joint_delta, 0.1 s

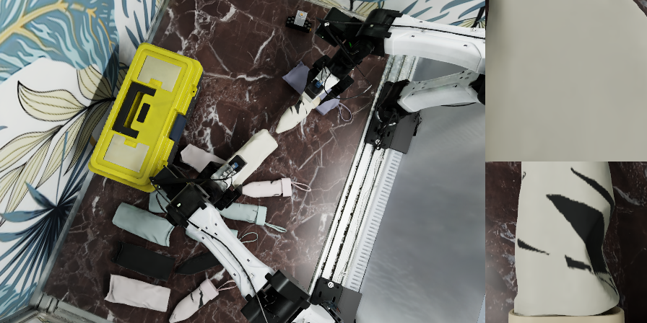R joints -11 70 43 -54 -33 -74, 226 -255 94, 22 51 -83, 91 -42 -2, 51. L joints -24 131 112 -72 37 91, 363 33 82, -27 -54 -79, -90 43 2, 66. Camera 312 72 909, 4 -11 -99, -94 -35 0

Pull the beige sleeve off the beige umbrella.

R554451465542521610459 L518482483523504466459
